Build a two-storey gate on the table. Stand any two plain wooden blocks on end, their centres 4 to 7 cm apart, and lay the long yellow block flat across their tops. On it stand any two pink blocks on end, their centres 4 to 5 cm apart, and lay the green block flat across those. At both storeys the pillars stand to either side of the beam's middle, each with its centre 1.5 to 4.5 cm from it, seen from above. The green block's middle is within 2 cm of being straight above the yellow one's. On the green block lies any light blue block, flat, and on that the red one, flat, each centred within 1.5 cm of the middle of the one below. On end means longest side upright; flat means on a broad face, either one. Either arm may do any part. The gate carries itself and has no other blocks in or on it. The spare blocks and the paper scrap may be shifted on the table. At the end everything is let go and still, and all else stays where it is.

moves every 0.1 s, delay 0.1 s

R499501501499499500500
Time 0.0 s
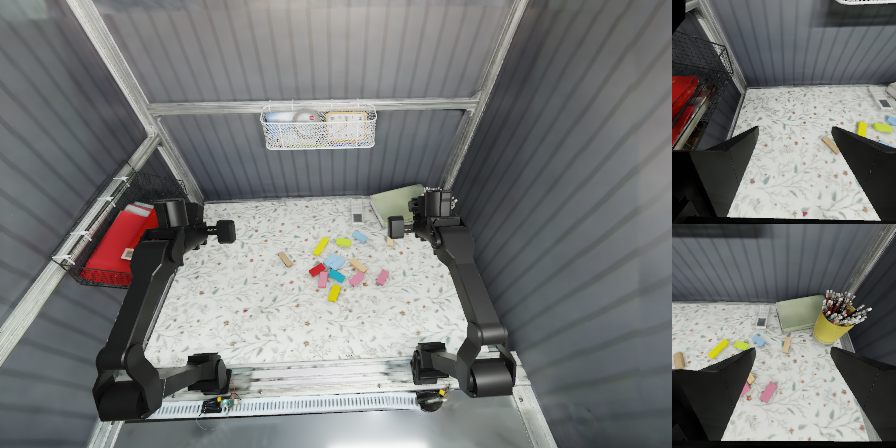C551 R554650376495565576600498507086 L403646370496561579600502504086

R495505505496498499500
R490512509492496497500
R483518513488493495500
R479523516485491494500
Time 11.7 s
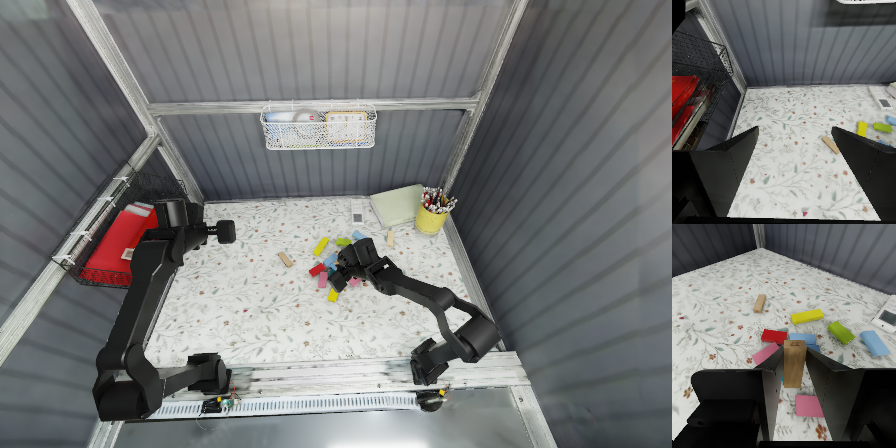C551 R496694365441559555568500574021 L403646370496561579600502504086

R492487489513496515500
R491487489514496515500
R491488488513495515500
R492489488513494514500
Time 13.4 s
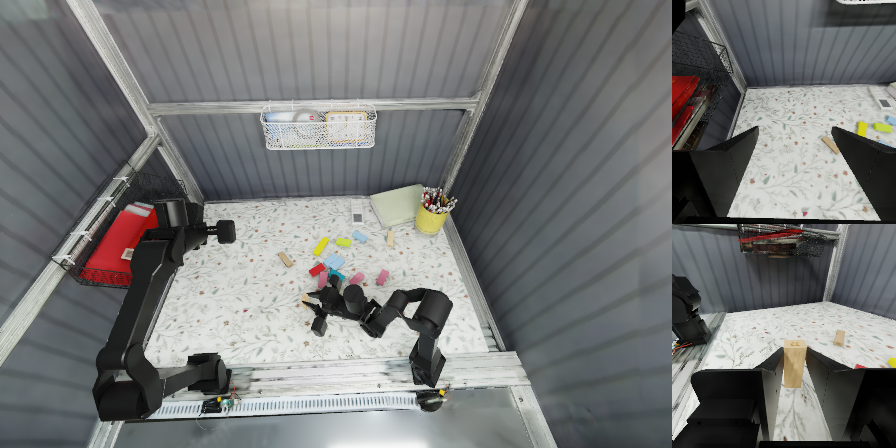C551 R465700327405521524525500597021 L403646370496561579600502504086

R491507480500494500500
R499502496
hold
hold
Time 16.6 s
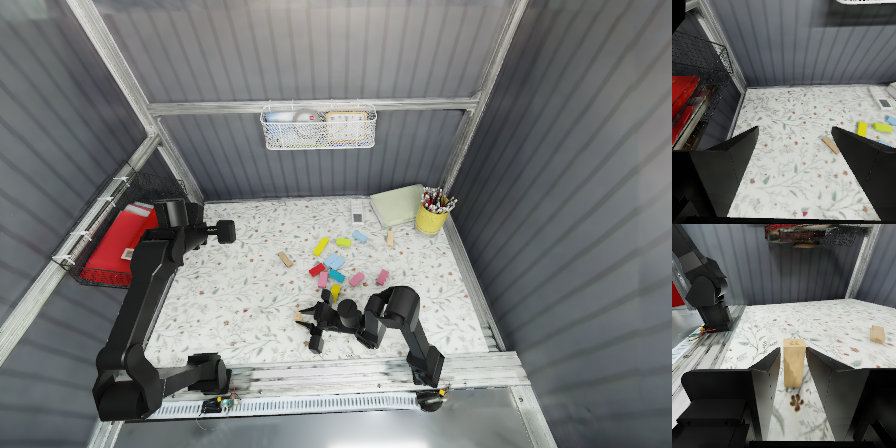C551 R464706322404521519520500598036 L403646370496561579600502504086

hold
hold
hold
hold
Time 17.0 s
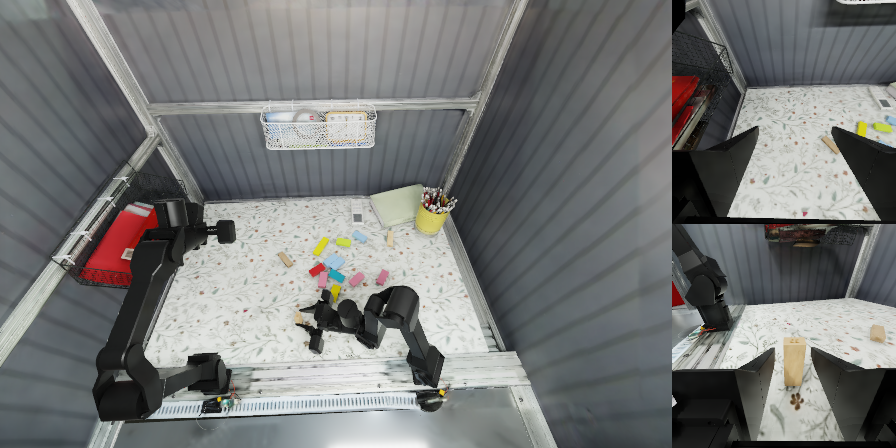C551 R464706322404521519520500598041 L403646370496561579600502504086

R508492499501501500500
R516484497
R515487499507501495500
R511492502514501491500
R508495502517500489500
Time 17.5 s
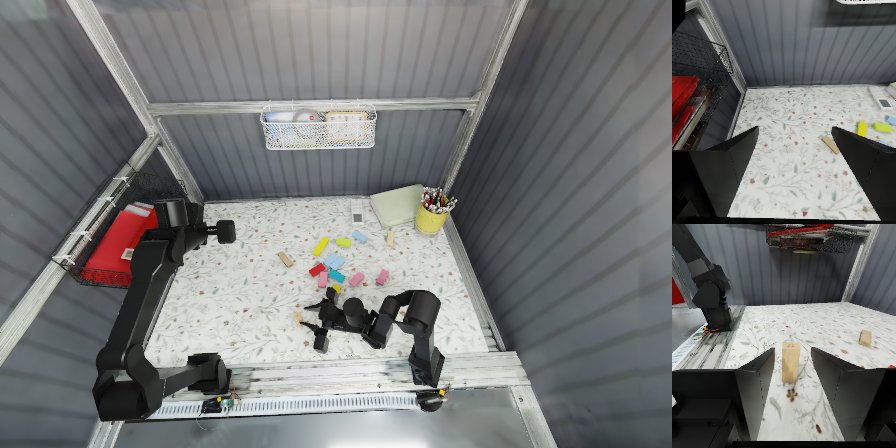C551 R468702322405523521520492598041 L403646370496561579600502504086

R508496504517500489500
R507496503516498489500
R507496504516498489500
R507496504516498489500
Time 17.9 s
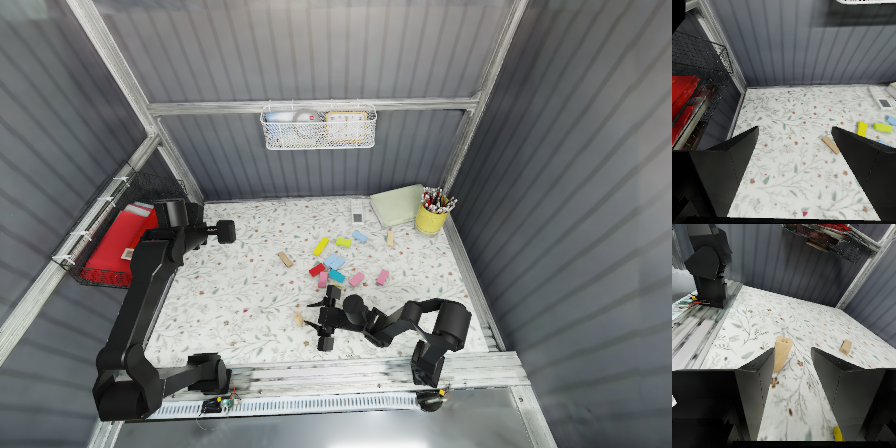C551 R471700323408531525514467593041 L403646370496561579600502504086

R507496503515498489500
R506495504515497488500
R506496503515497488500
R506495504516497488500
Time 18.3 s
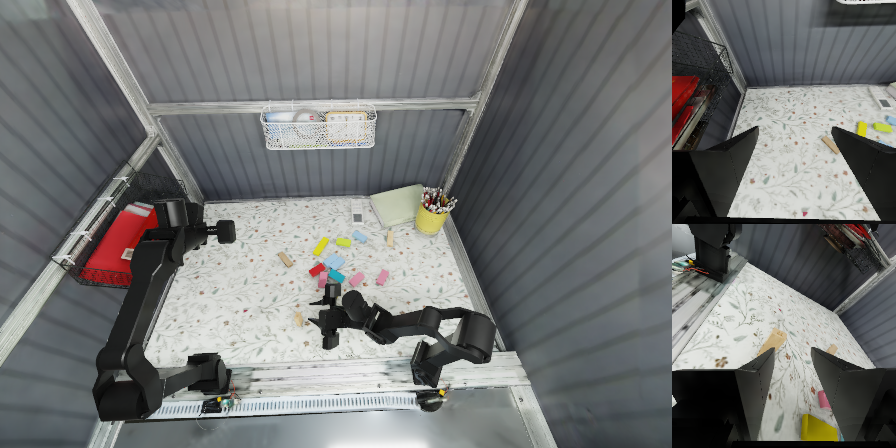C551 R475698325413540528501444583041 L403646370496561579600502504086

R506496504516496488500
R506496504514495488500
R506496504514495488500
R505496503514495487500
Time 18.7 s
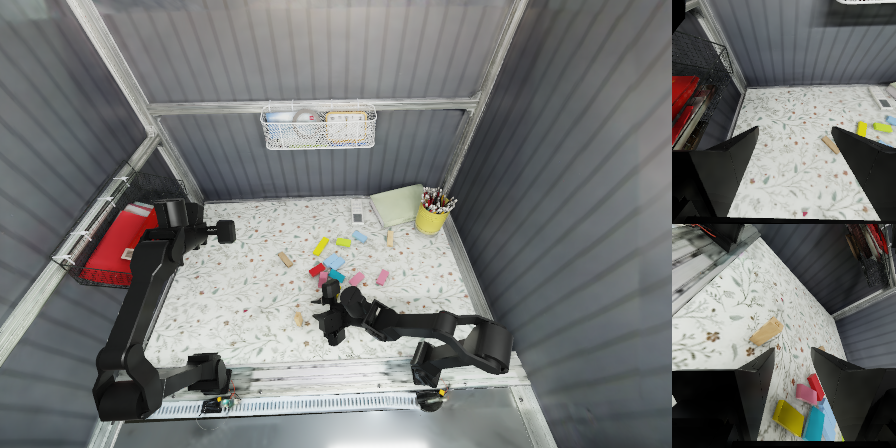C551 R477697326418548531485429569041 L403646370496561579600502504086

R505496504514495487500
R503498502509496492500
R501499501503498498500
hold
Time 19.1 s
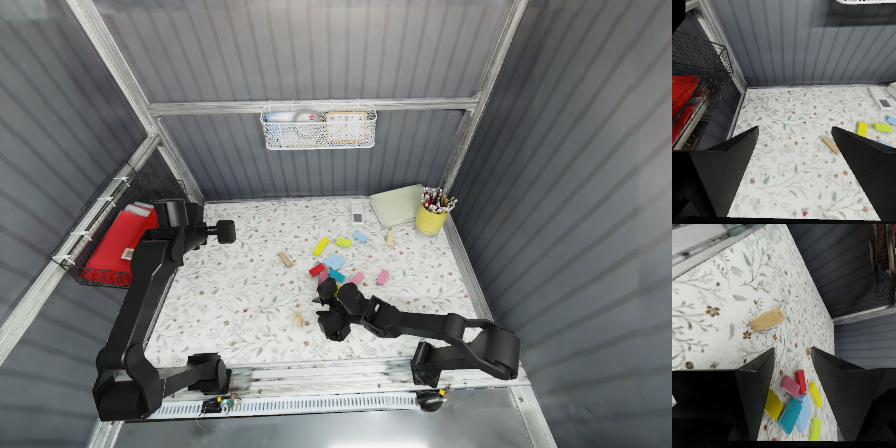C551 R478696327421552533473423558041 L403646370496561579600502504086

hold
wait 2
R500500502501501499500
R502501508502501497500
R503501515505501495500
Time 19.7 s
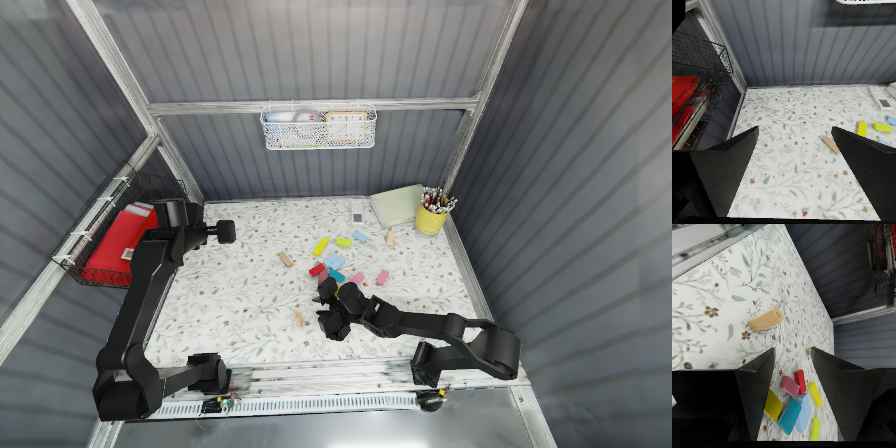C551 R478696328422553534473423558041 L403646370496561579600502504086

R506501524508502492500
R508501532510503490500
R510501538511503488500
R514502543512503485500
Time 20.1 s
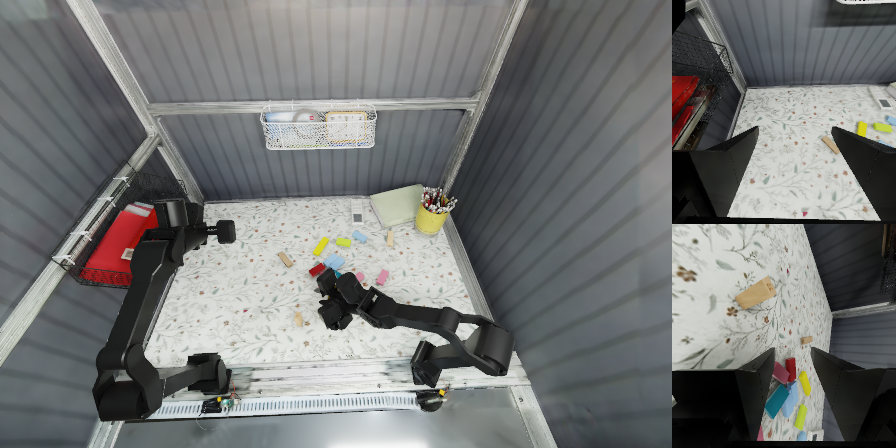C551 R480696338428557541465421550041 L403646370496561579600502504086

R519504547512502482500
R523504550512502480500
R529505552511501478500
R534505553510501477500
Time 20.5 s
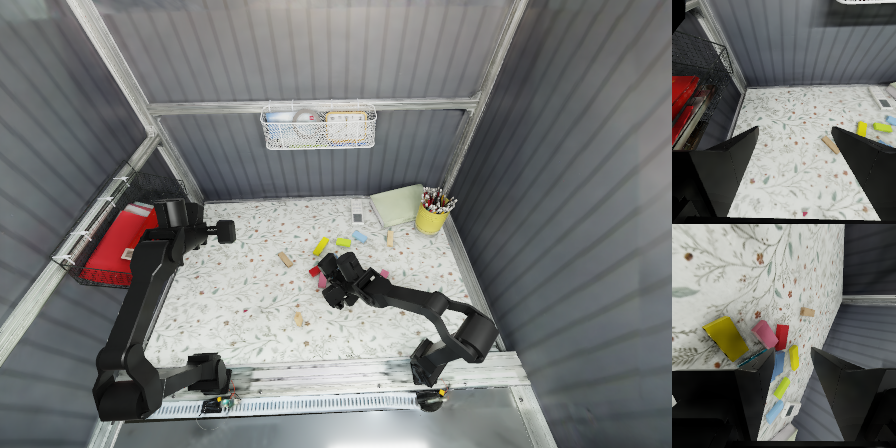C551 R490698360447566553444425536041 L403646370496561579600502504086

R539506553508500476500
R543507552507500475500
R548508549505499475500
R552508545503498475500
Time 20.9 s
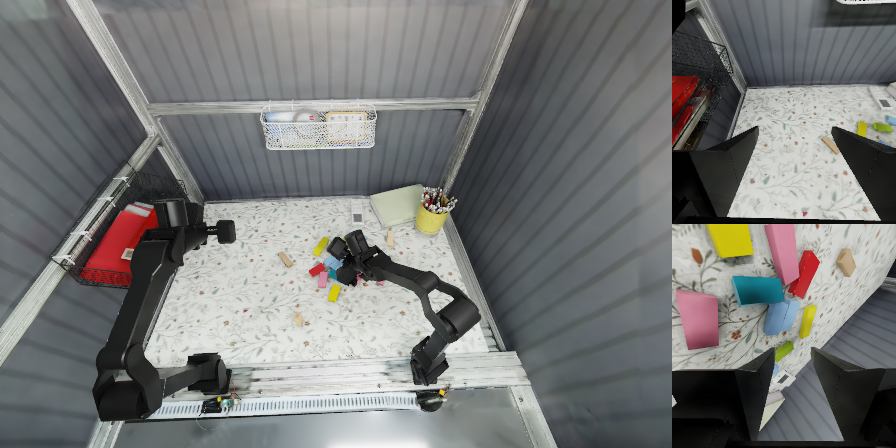C551 R506701381469574560422445528041 L403646370496561579600502504086

R554509540500497476500
R554509536498497477500
R554509531497497478500
R552508526496496480500
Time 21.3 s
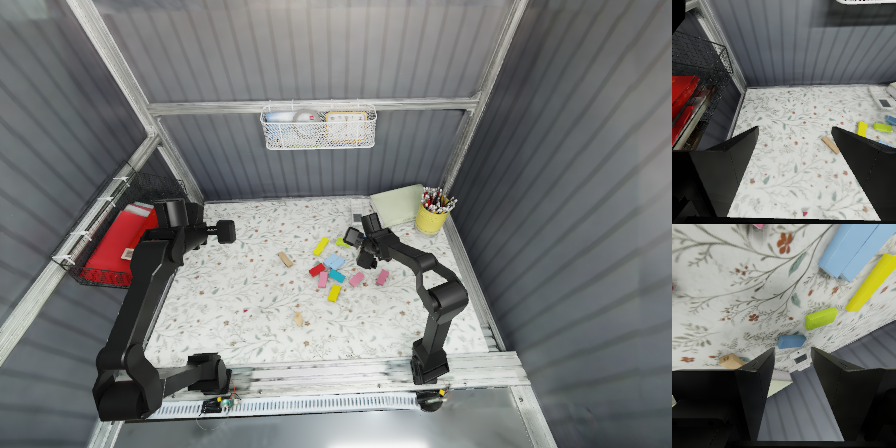C551 R525704394488581558408468525041 L403646370496561579600502504086

R550508521496496482500
R545507517496496485500
R539507512495497488500
R531505509496498490500
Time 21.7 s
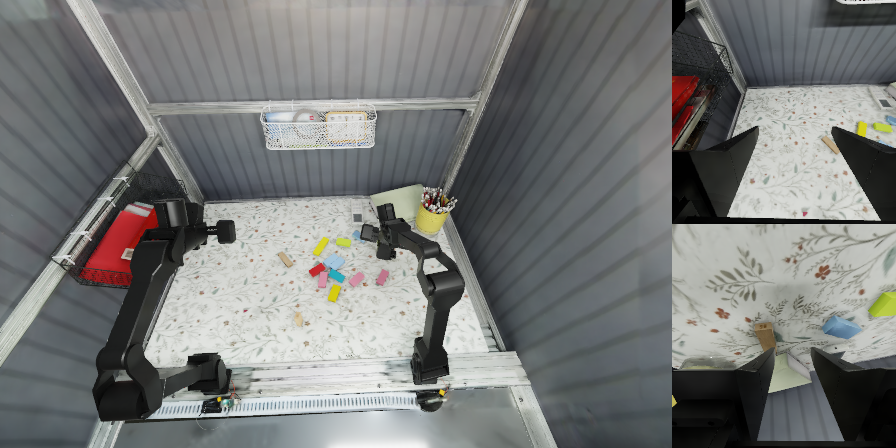C551 R545708403504585552402493519041 L403646370496561579600502504086

R523504506497498493500
R513501504498499496500
R505500502
hold
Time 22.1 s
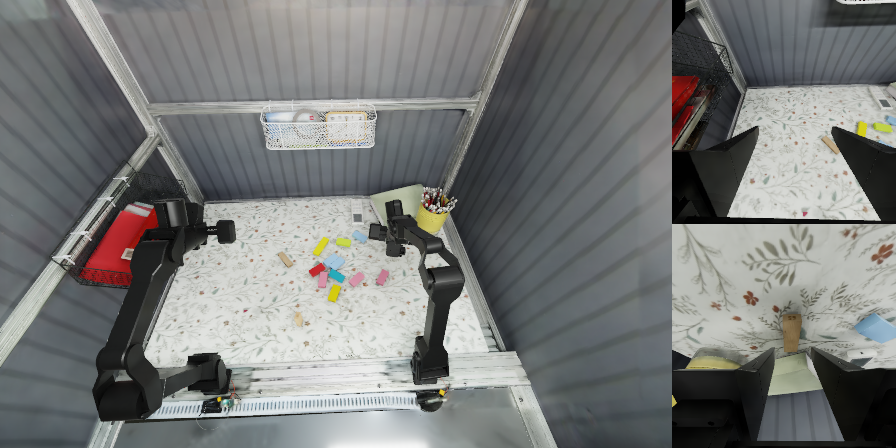C551 R551709405508587549402500517041 L403646370496561579600502504086

hold
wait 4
R500506500
R501512500
R500510500
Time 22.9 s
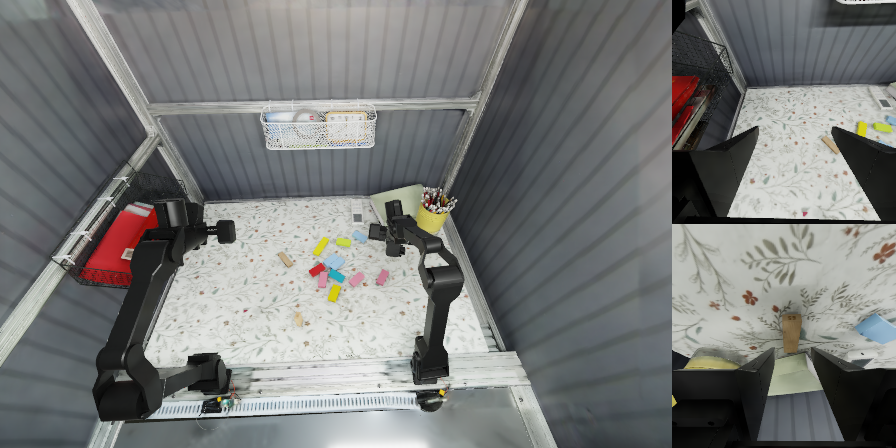C551 R551710405508587549401500517041 L403646370496561579600502504086

R500511500
R500513500
R500510500
R500507499
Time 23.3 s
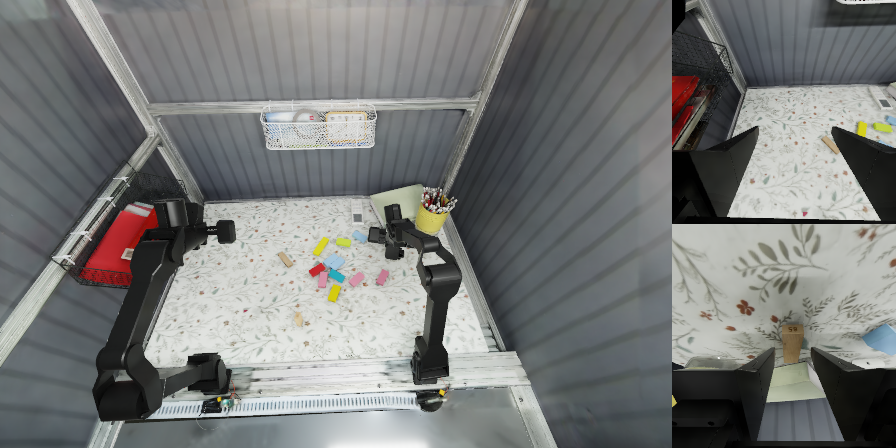C551 R551715405508587549401500517041 L403646370496561579600502504086

R500508499
R500509500
R500508500
R500505500
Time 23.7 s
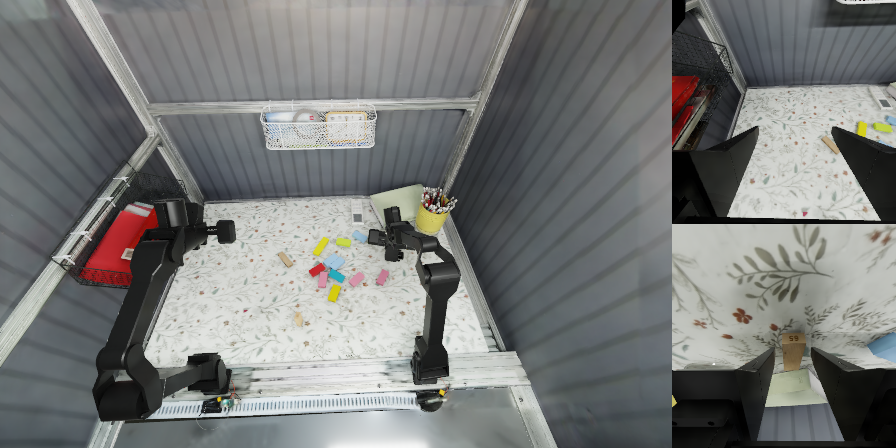C551 R551718405508587549401500517041 L403646370496561579600502504086

R500503499
R500502499500499500474
R500501500500499500474
R499501500500500500488
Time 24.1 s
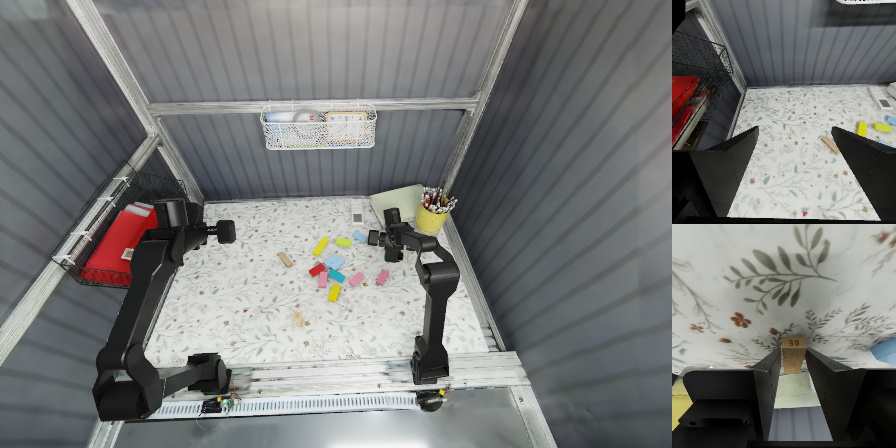C551 R551719405509586549401500517021 L403646370496561579600502504086

R500500500500500500495
R500500500500500500495
R500501500500500500495
R499485499500501501505
R499470497501502502500
R495470495503507507500
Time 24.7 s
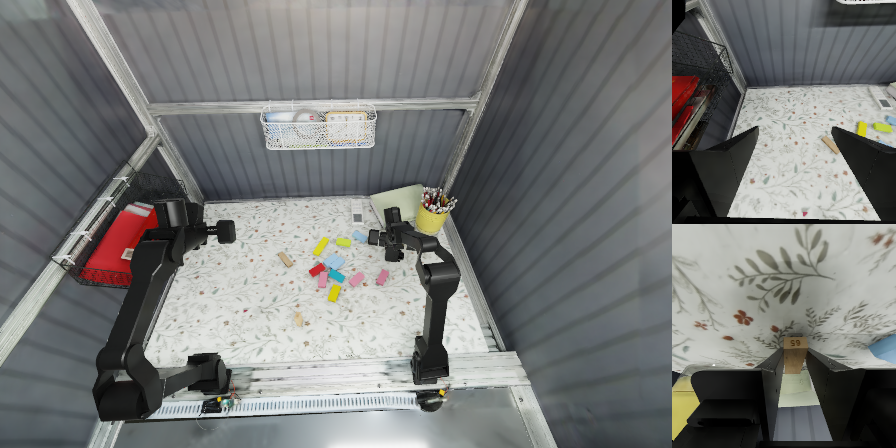C551 R551716405509587549402500518021 L403646370496561579600502504086

R492480492505512512500
R491488490504514515500
R491489490504514515500
R490489490504513515500
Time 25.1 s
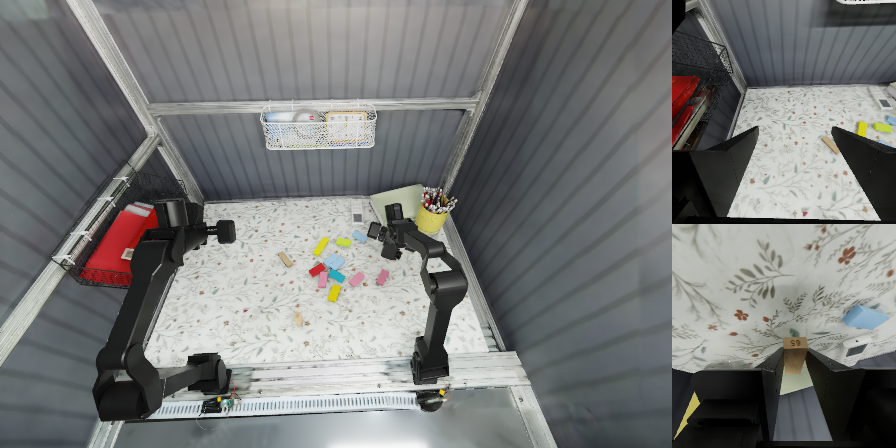C551 R549708402504585553407484533021 L403646370496561579600502504086

R491490490504513515500
R491489491504513516500
R491490491504512516500
R491490490503512516500
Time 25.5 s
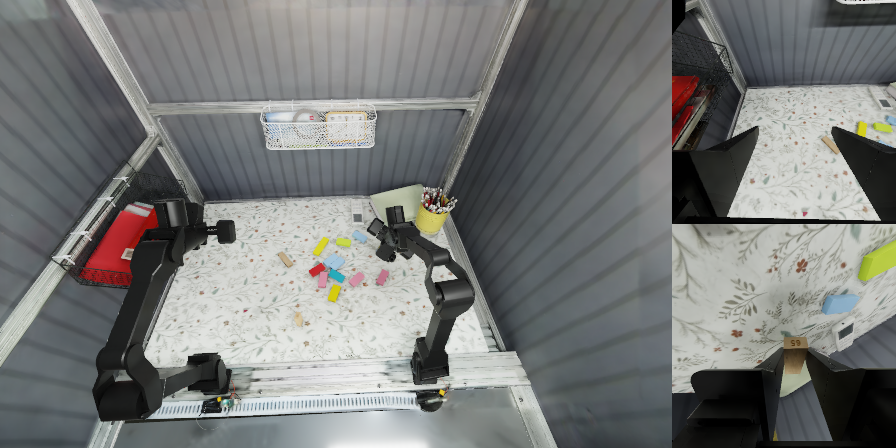C551 R545703397496582557423461550021 L403646370496561579600502504086

R491489489502512516500
R489489490502512516500
R490490490502512516500
R491490490502512517500
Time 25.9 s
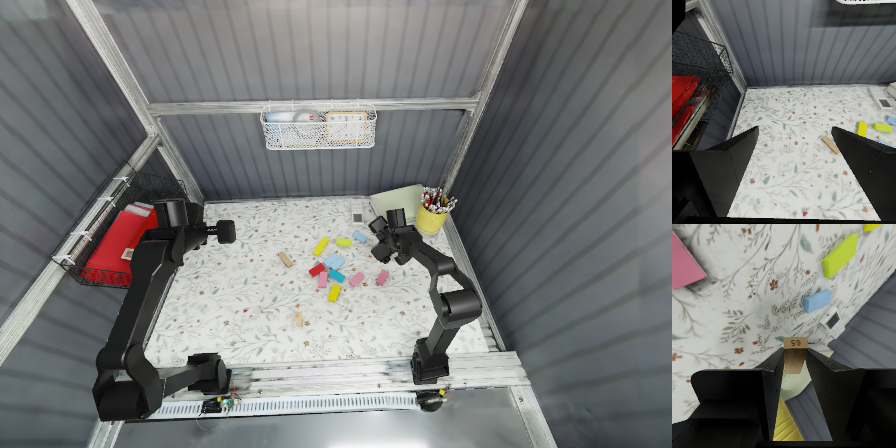C551 R541699393490579561443445561021 L403646370496561579600502504086

R491490490501512517500
R491489490501511517500
R490489490500511517500
R490489489500511518500
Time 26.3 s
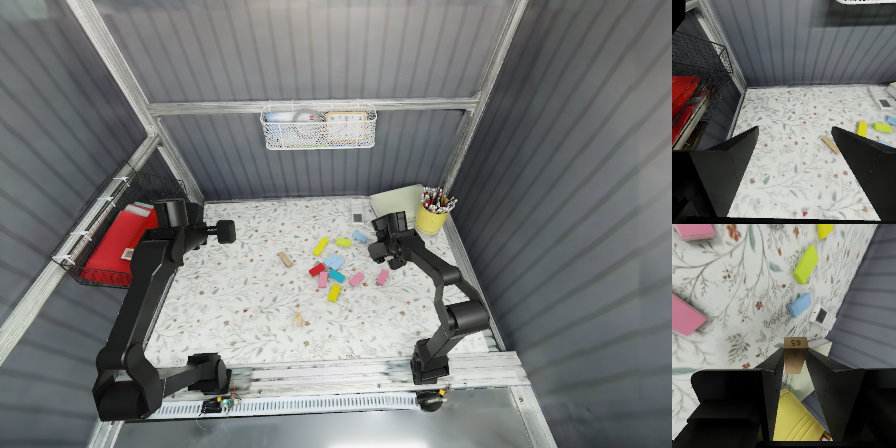C551 R538695390484575564465435568021 L403646370496561579600502504086

R490490489500511518500
R491490489499510518500
R490489489499510518500
R490488490499510518500
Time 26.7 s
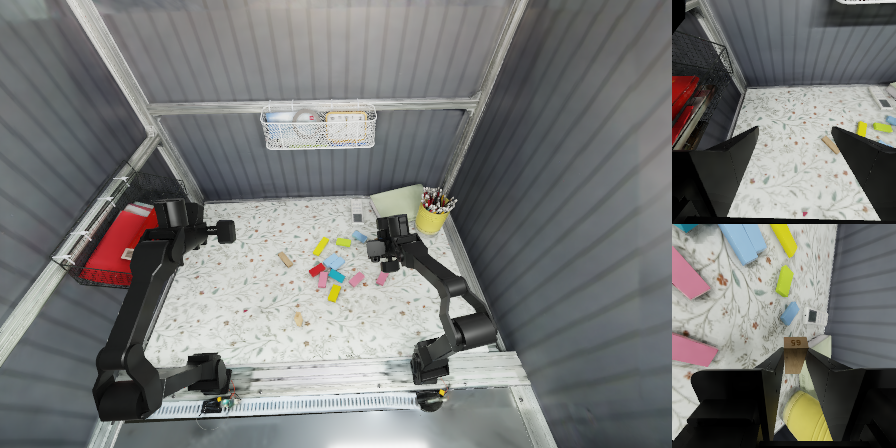C551 R534690385476571567496431572021 L403646370496561579600502504086

R491490490498510518500
R495494494498506511500
R497498497499501503500
hold
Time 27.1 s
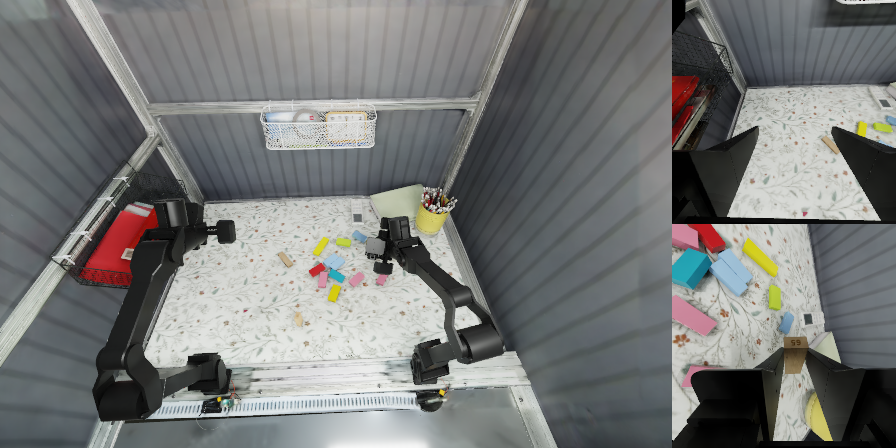C551 R531688383472568567514434573021 L403646370496561579600502504086

hold
hold
hold
R496501499500500502500
R485502495500499505500
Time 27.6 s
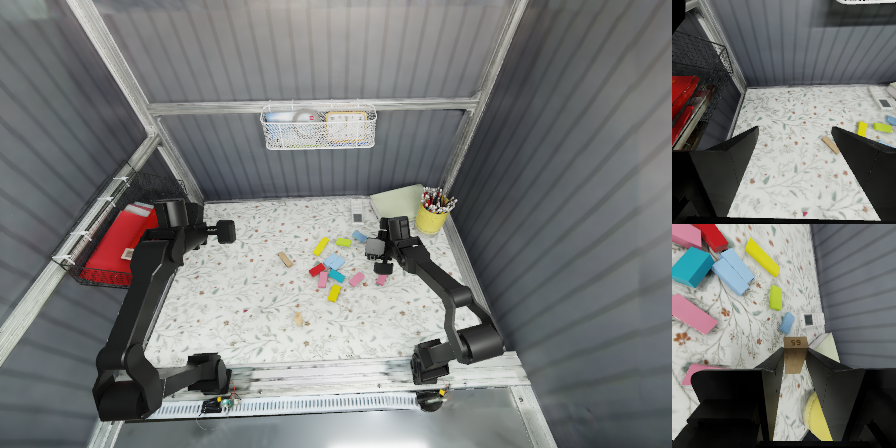C551 R531688383472568567513433573021 L403646370496561579600502504086

R471507488498498509500
R457510481497496513500
R447513474495495517500
R441514465493494520500
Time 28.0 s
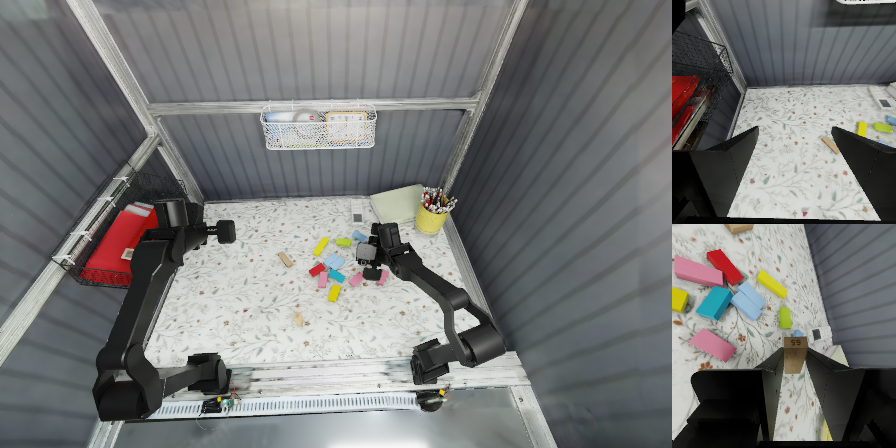C551 R518691377461566564520438576021 L403646370496561579600502504086

R439515455490493521500
R441515447487492521500
R445515441485491521500
R452515436484491520500
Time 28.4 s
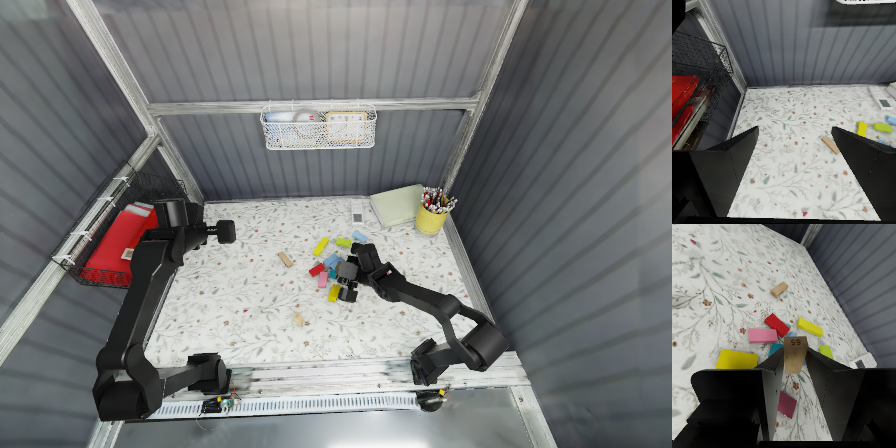C551 R495696358438560551528457586021 L403646370496561579600502504086

R459513434483491518500
R467511437482491515500
R476509443483492512500
R484507452486493509500
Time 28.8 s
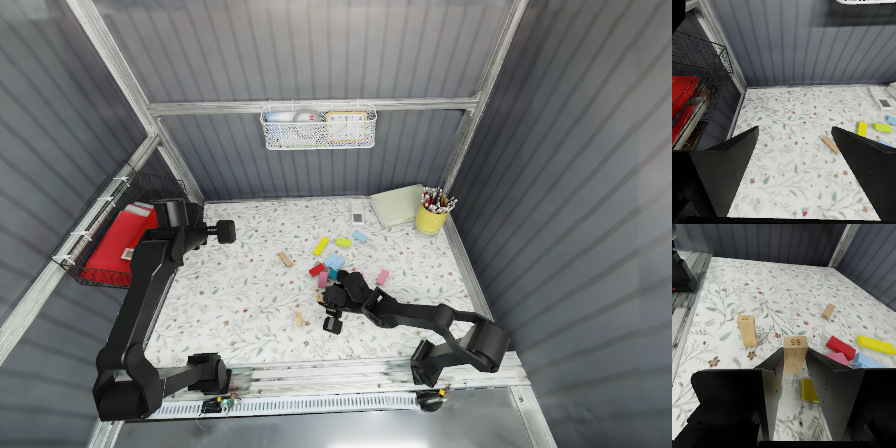C551 R480701332421553530525485596021 L403646370496561579600502504086

R491505463489494506500
R495503478493497503500
R498502491497499501500
hold
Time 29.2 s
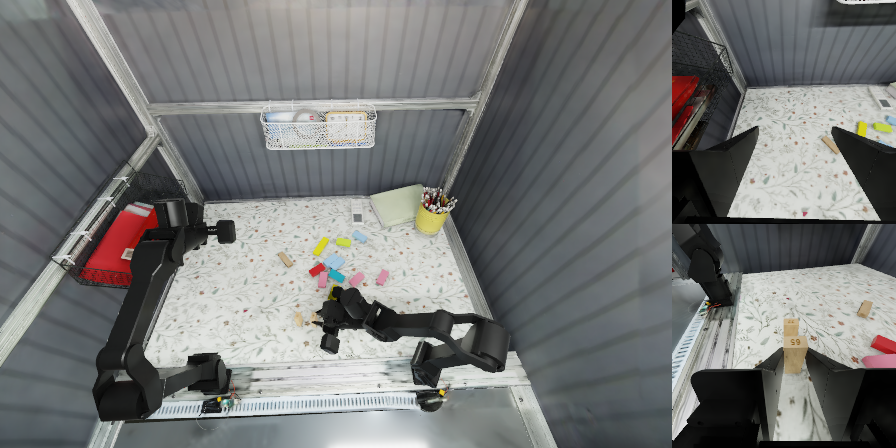C551 R477702319415550517520499598021 L403646370496561579600502504086

hold
hold
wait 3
R501503500
R501505500
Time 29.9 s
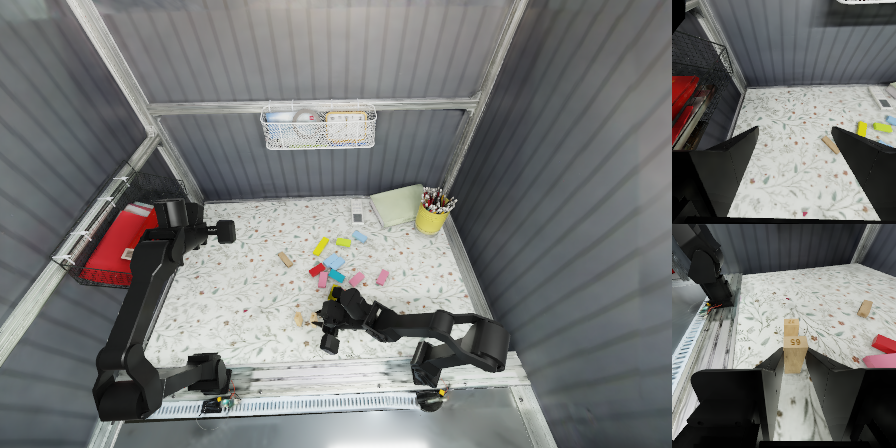C551 R477703319415550518520500598021 L403646370496561579600502504086

R500504500
R500504499
R500504500
R500504500
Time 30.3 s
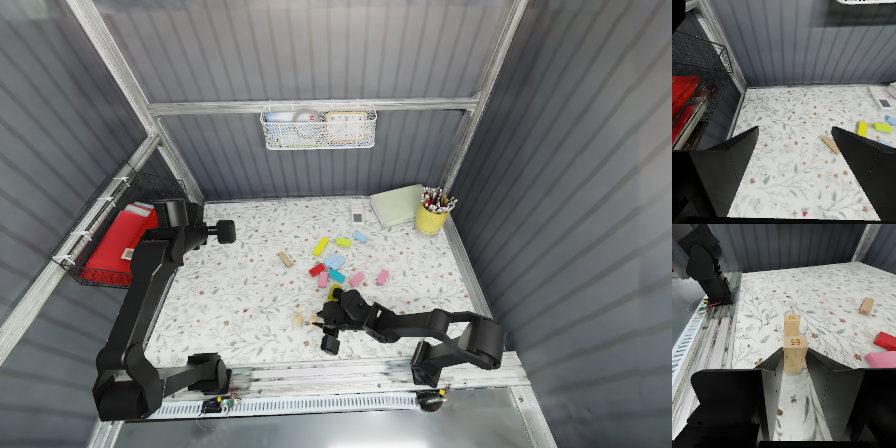C551 R477704319415550518520500598021 L403646370496561579600502504086

R500504500
R500504499
R501504499
R501503500
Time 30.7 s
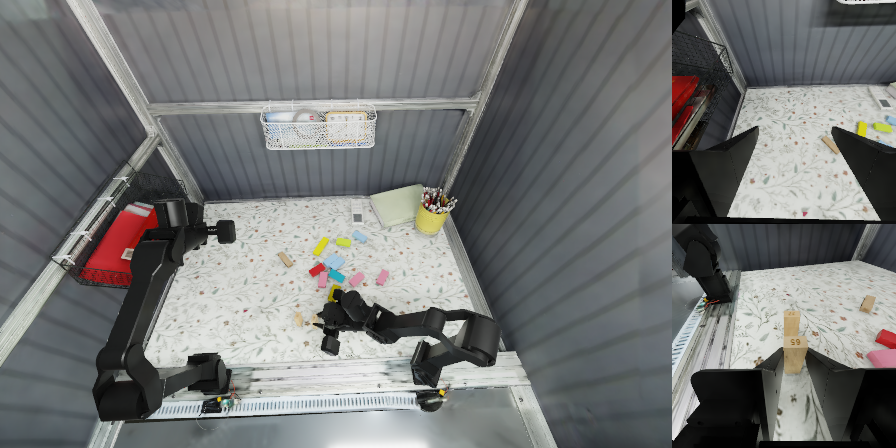C551 R478706319415550518520500598021 L403646370496561579600502504086

R500503500
R499502500
R499503500
R499502500
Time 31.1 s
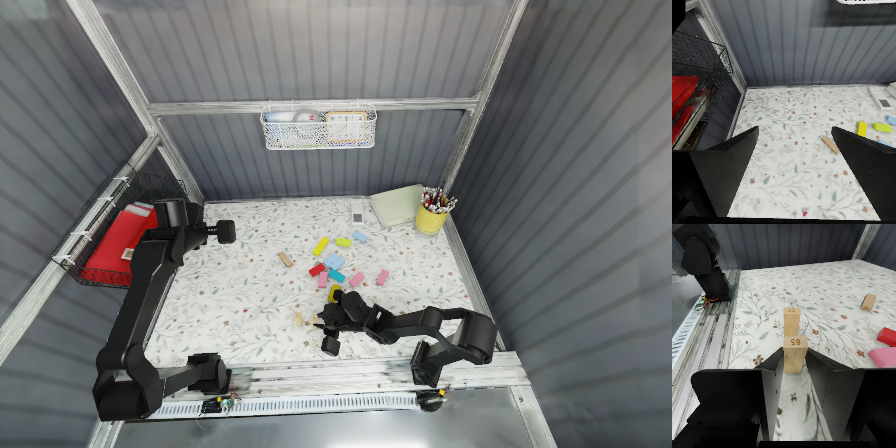C551 R478707319415550518521500598021 L403646370496561579600502504086

R500502500
R500502500
R501503500
R500502499
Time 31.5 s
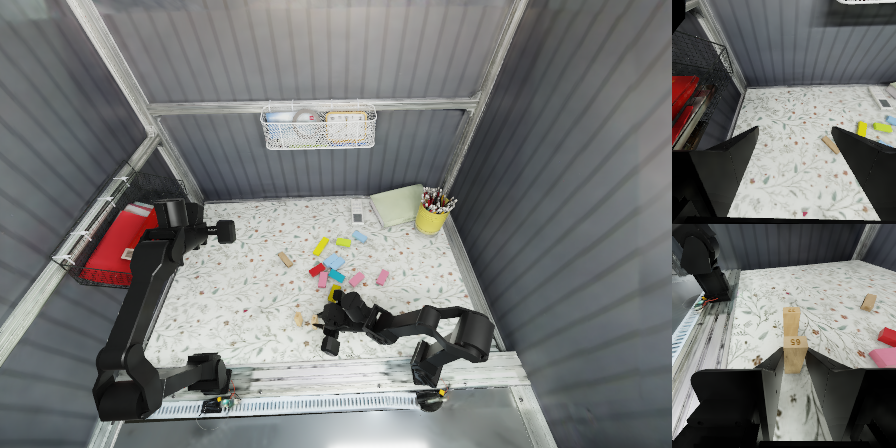C551 R477707319415550518521499598021 L403646370496561579600502504086

R500500500
R500500500
hold
hold
